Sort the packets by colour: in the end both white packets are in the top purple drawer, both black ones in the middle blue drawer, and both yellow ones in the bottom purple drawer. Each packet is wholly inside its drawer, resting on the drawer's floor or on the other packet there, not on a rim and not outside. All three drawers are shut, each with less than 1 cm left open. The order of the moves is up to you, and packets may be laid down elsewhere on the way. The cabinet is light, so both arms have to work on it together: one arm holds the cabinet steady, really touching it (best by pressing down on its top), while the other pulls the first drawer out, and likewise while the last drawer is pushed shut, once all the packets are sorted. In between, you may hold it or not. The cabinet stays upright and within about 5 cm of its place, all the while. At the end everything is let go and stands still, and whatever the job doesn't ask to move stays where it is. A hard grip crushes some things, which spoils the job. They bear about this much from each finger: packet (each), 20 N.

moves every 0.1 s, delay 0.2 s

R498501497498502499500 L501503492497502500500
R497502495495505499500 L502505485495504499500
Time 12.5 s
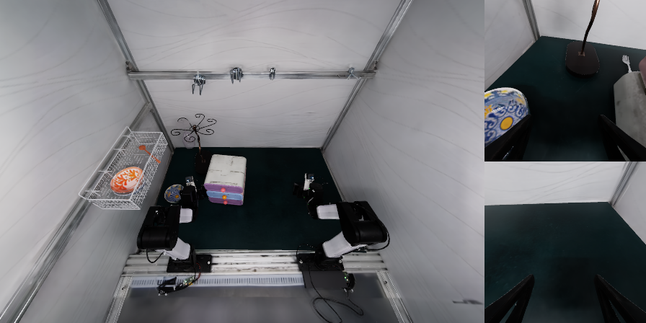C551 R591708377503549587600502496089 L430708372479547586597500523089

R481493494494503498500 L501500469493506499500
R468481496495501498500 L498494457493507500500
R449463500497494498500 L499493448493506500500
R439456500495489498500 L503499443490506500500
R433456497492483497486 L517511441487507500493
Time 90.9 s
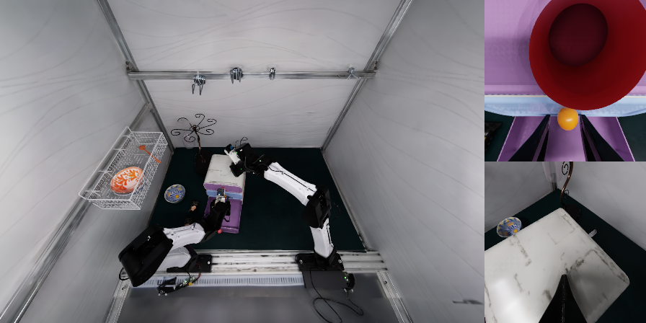C551 R488667380447569550569500573000 L476702352510544589599502488035

R500509500 L500505493493500500488
R500509501 L498506487488499501488
R500509501 L495507481485498502488
R500509500 L493507476483498502494
R500509500 L492506472482498503494
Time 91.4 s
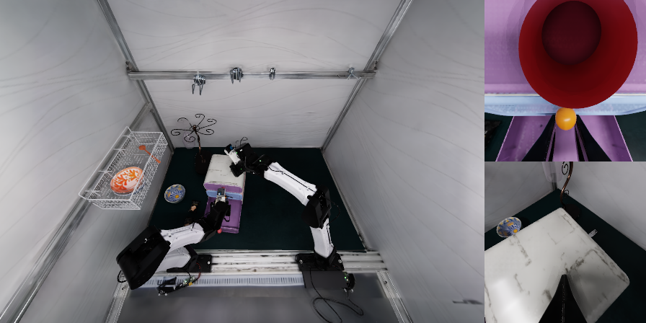C551 R488667380447569550569500573000 L477702350511549587599501487023

R500509500 L491506469481497503494
R500509500 L490506466481497503504
R500509500 L488505462481496504500
R500509500 L487504458480496504500
R500509501 L487504454478497504500
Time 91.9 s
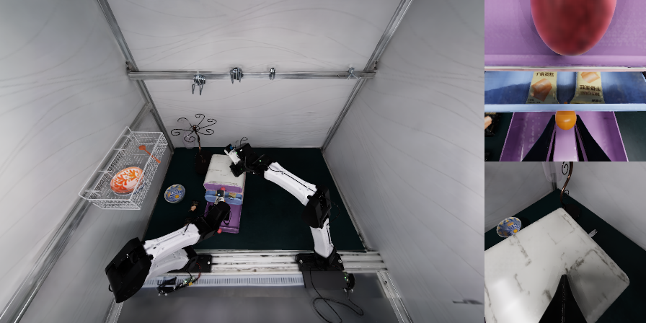C551 R488667380447569550569500573000 L475702340510564576599500487022

R500509501 L486504450477497504500
R500509500 L486503446476497504500
R499509500 L486502442474497504500
R500509500 L486500443473497504500
R500509500 L487499446473497504504
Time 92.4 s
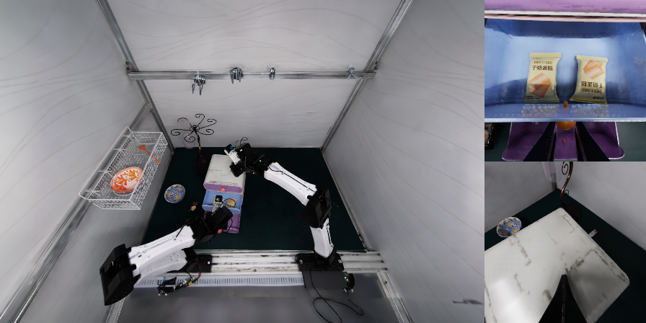C551 R488667380447569550569500573000 L474702325508580559599500487021

R500509500 L491496461481498502500
R500509500 L494494475488499502504
R500509500 L490498484493499504500
R500509501 L500500500500500500500
R500509501 L500500500500500500500
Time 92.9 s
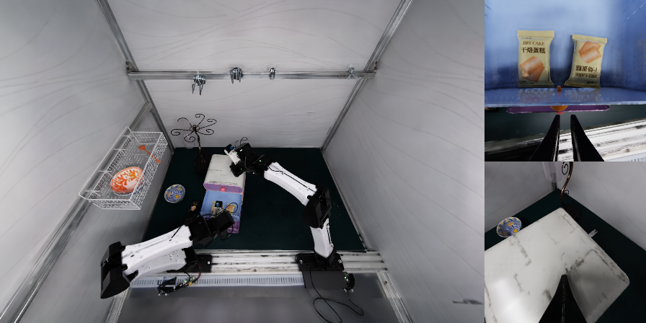C551 R488667380447569550569500573000 L474700313509590543599497486012

R500509500
R500509500 L495502496
R500509500 L493503496498500504500
R500509500 L493503495498500504500
R500509500 L492503495498500504540
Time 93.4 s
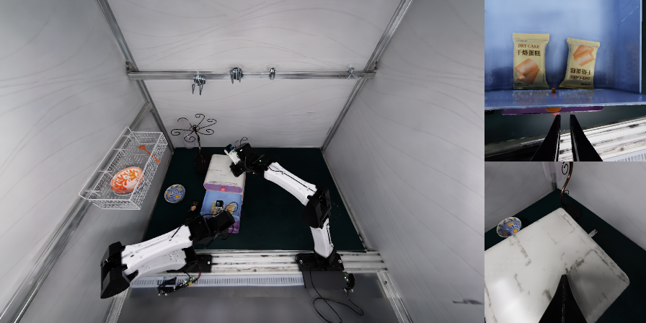C551 R488667380447569550569500573000 L476700314512589544599493486012

R500509500 L492502495498500504540
R500509500 L492502495498500504530
R500509500 L493502496499500503510
R500509500 L495501497499500502505
R500509500 L497500499
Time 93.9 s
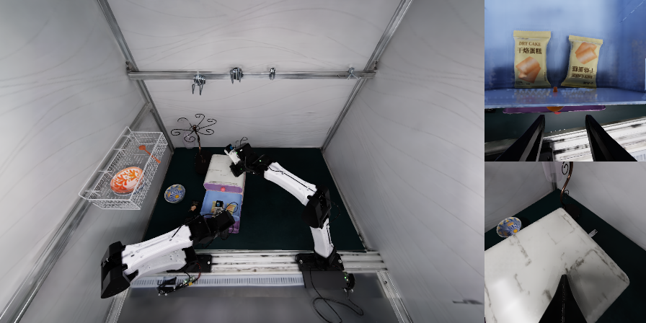C551 R488667380447569550569500573000 L475700314510590543599496486060

R500509500
R500509500
R500509500
R500509500
R500509501
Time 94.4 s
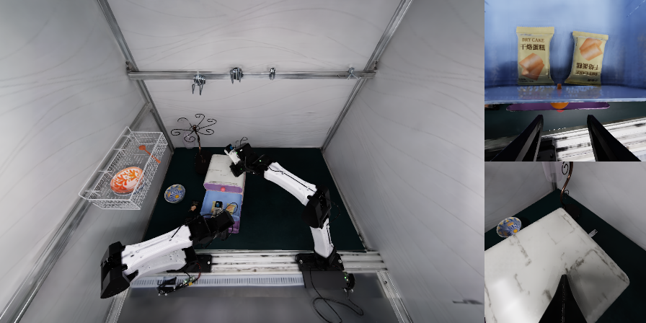C551 R488667380447569550569500573000 L474700313509590542599497486060

R500509501
R500509500
R500509500
R500509500
R500509500
R500509500
R500509500
R500509500
R500509500
R500509500
R500509500 L500495510507500501500
R500509500 L500490520513499501500
R500509500 L500489526516499501500
R500509500 L500489528517498501500
R500509500 L497497521512498501500
R500509500 L496502514507498501500
R500509500 L496504508504499501494
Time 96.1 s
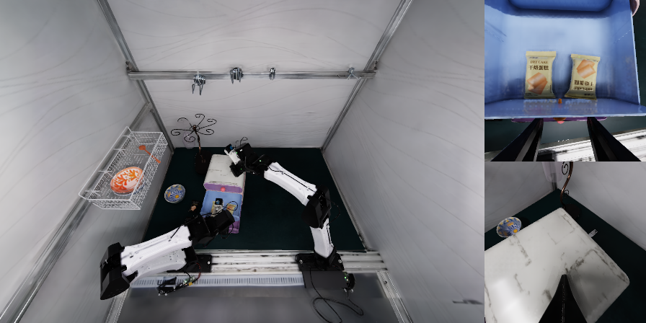C551 R488667380447569550569500573000 L475697320509583555599498487060

R500509501 L498502505502500501494
R500509501 L498501504502500501488
R500509500 L499500504502499500488
R500509500 L499501503502499500488
R500509500 L499501503502499500488
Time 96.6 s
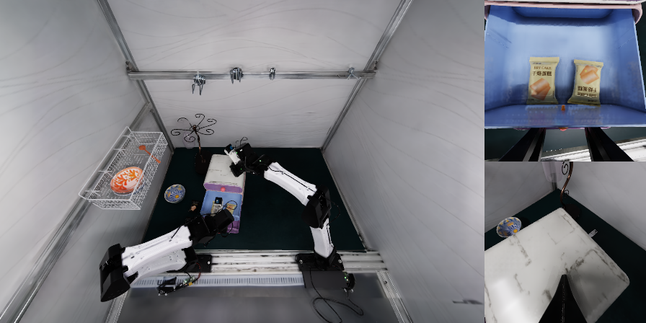C551 R488667380447569550569500573000 L474698321508582556599500487045

R500509500 L497502501500499501488
R500509500 L496502499499499501488
R500509500 L495504490495499501488
R500509500 L494505482491499502488
R500509500 L494505469484499502488
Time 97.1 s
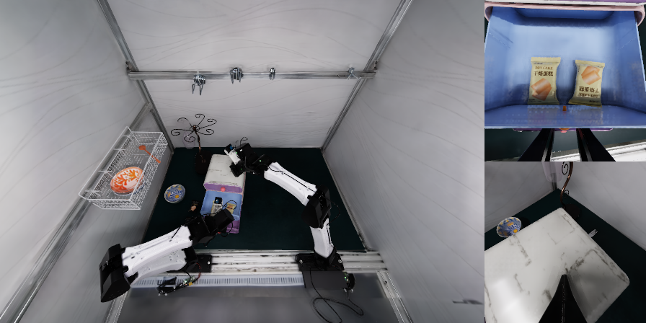C551 R488667380447569550569500573000 L473698322507582557599500488024

R500509500 L491504458478498503494
R500509500 L494502462480499502494
R500509500 L497499471485500502494
R500509501 L498499481490500501504
R500509500 L499499487492500501500
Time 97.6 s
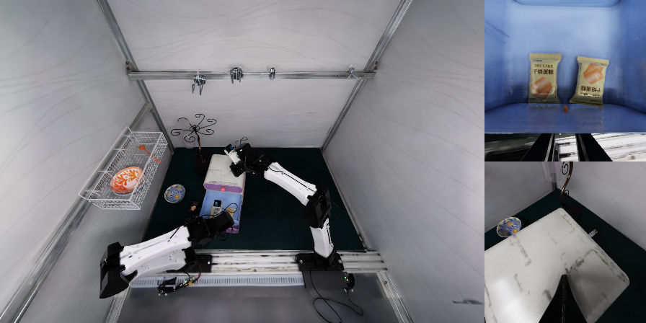C551 R488667380447569550569500573000 L472698314506588547599500488024

R500509500 L499499490494500500500
R500509500 L499499491494500500500
R500509500 L499499491495500500500
R500509501 L500499491495501500500
R500509500 L500499492495500500500
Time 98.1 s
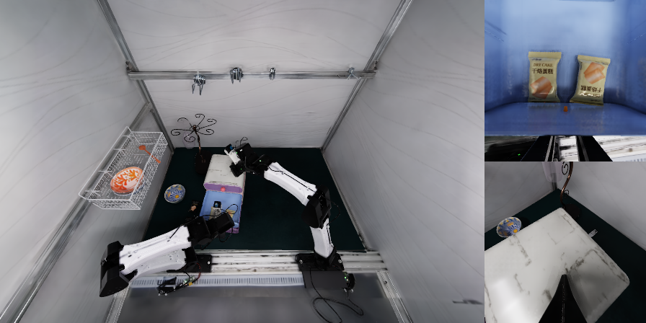C551 R488667380447569550569500573000 L472698313505590544599500488024

R500509500 L500499495497500500500
R500509500 L500499497
R500509500
R500509500
R500509500
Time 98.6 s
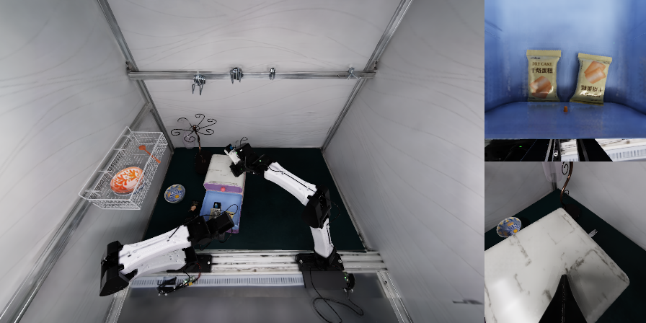C551 R488667380447569550569500573000 L472698310505592540599500488024

R500509501
R500509500 L500499502
R500509500
R500509500
R500509500
R500509500
R500509500 L501500501501500500521
R500509501 L501500501501500500521
R500509500 L498500501500500501514
R500509500 L496501500500499502500
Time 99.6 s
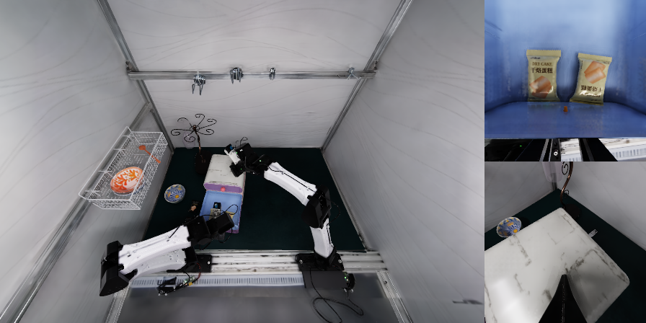C551 R488667380447569550569500573000 L472698310505591540599499488043

R500509500 L493496496499498503500
R500509501 L489492492499497504500
R500509500 L489477488499499505500
R500509500 L488465484499501505500
R500509500 L494461496500503502500
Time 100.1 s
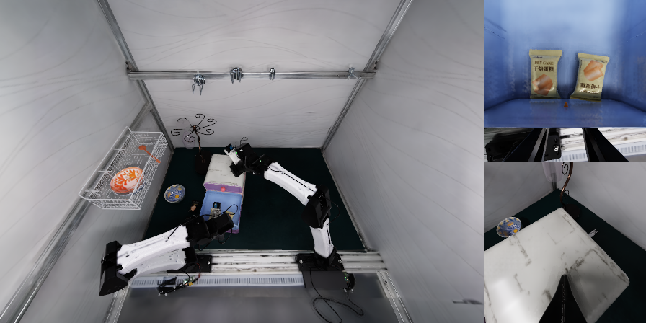C551 R488667380447569550569500573000 L472695309505592540599500487044

R500509501 L497464507500503500500
R500509500 L496480531501502500512
R500509500 L498492547501504501512
R500509500 L496513554501506502516
R500509500 L500527555500509502510
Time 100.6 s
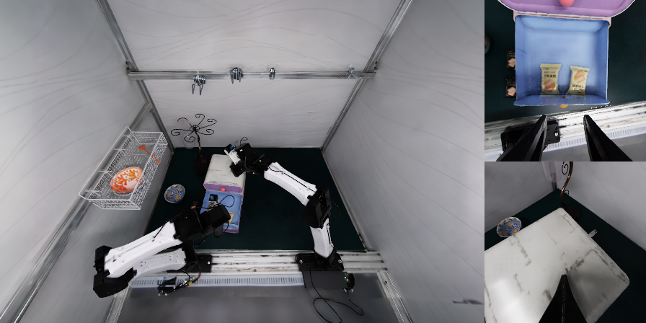C551 R488667380447569550569500573000 L470679315508590543599495491055

R500509500 L501536542500509501505
R500509500 L500540530500507501500
R500509500 L501532514500506501500
R500509500 L500526505498504501500
R500509500 L501517502498503501500
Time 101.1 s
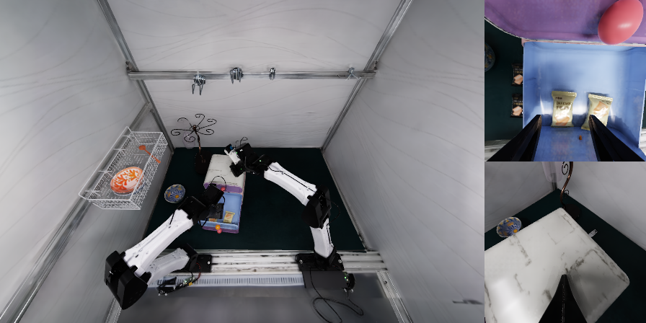C551 R488667380447569550569500573000 L466691330504591541599501490065

R500509500 L501513501
R500509500 L502510500
R500509500 L501510499
R500509500 L501510499
R500509500 L501510499
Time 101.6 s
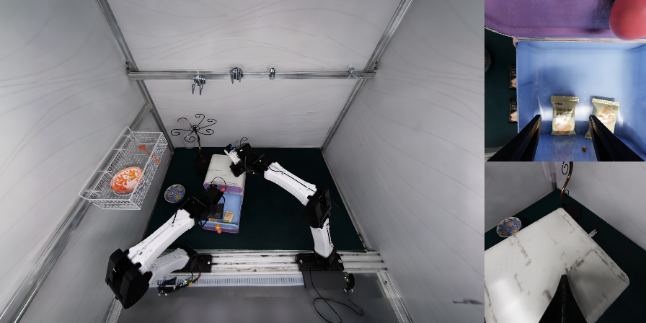C551 R488667380447569550569500573000 L466693330504591541599501488065

R500509501 L501508499
R500509501 L501505500
R500509500 L500502500
R500509500
R500509500
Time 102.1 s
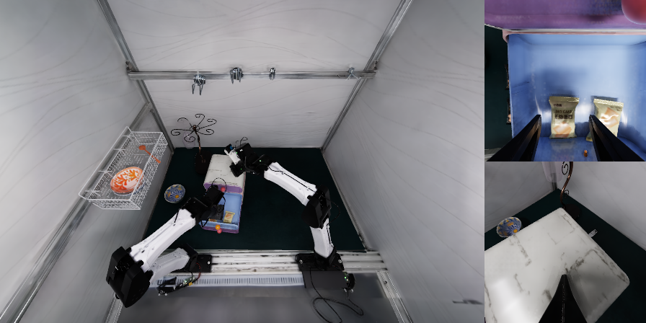C551 R488667380447569550569500573000 L466695330504592539599501487065

R500509500
R500509500
R500509500 L502507503502500499500
R500509500 L504513507504501497500
R500509500 L501521503502501499495
R500509500 L498522500500501500495
R500509501 L499513501500500500495
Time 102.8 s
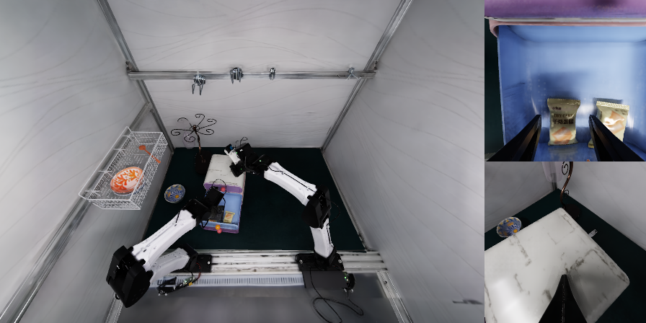C551 R488667380447569550569500573000 L466700330504592539599501487063

R500509501 L500505502501500499495
R500509500 L502499503501500499495
R500509500 L501499502501500499495
R500509500 L501499501501500499495
R500509500 L501499501500500500495
